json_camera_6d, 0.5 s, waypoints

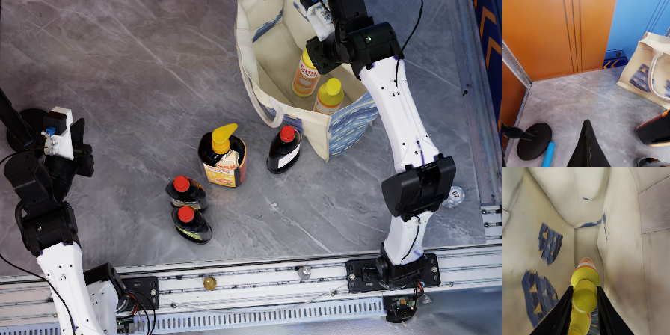R 135 -236 1236, -27 -14 95, 84 -52 16, 30. L -325 -80 1182, 21 -80 56, 98 21 -7, 0. Camera 1376, 0 -27 -96
{"right": {"position": [0.135, -0.236, 1.236], "rotation": [-0.476, -0.839, -0.263, 0.836, -0.525, 0.158], "gripper": 0.030}, "left": {"position": [-0.325, -0.080, 1.182], "rotation": [0.064, -0.562, -0.825, 0.975, 0.211, -0.068], "gripper": 0.000}}

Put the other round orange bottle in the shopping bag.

{"right": {"position": [0.150, -0.208, 1.245], "rotation": [-0.498, -0.846, -0.190, 0.836, -0.527, 0.154], "gripper": 0.000}, "left": {"position": [-0.325, -0.080, 1.182], "rotation": [0.064, -0.561, -0.825, 0.975, 0.212, -0.068], "gripper": 0.000}}
